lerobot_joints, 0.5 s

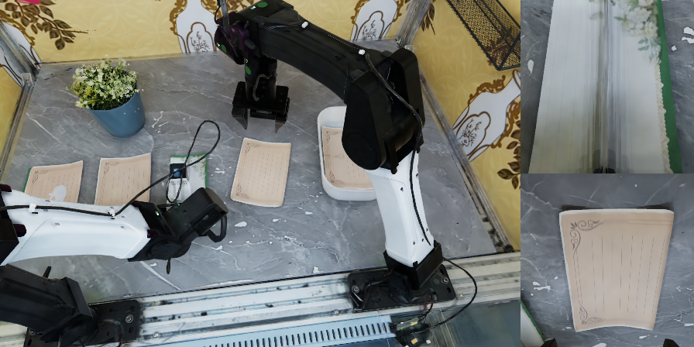R joints 34 125 118 -84 -1 50, 344 -68 138, -1 0 -100, -27 -96 1, 63. L joints -61 89 30 -9 -36 -52, 216 113 26, 67 2 -74, -2 -100 -5, 2. Camera -115 -13 702, 51 -6 -86, -12 -99 0
{"right_j1.pos": 33.7, "right_j2.pos": 125.3, "right_j3.pos": 117.7, "right_j4.pos": -83.7, "right_j5.pos": -0.5, "right_j6.pos": 49.6, "right_grip.pos": 68, "left_j1.pos": -61.3, "left_j2.pos": 89.0, "left_j3.pos": 30.1, "left_j4.pos": -9.4, "left_j5.pos": -36.1, "left_j6.pos": -52.0, "left_grip.pos": 2}

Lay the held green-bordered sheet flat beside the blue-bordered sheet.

{"right_j1.pos": 33.7, "right_j2.pos": 125.4, "right_j3.pos": 117.7, "right_j4.pos": -83.7, "right_j5.pos": -0.5, "right_j6.pos": 49.6, "right_grip.pos": 69, "left_j1.pos": -61.1, "left_j2.pos": 91.7, "left_j3.pos": 28.2, "left_j4.pos": -2.4, "left_j5.pos": -37.8, "left_j6.pos": -52.5, "left_grip.pos": 0}
